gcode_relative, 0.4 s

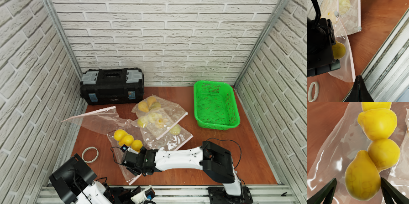R 160 146 53, 44 28 -85, 77 -60 20, 82. L 17 134 72, 74 -27 -62, -64 -55 -53, 0. Camera -127 67 883, 63 -1 -78, -1 -100 0

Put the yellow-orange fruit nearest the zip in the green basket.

T1 G91 G1 X0.2 Y-0.2 Z-1.4 A-0.1 B0.2 C-0.2 S77.0
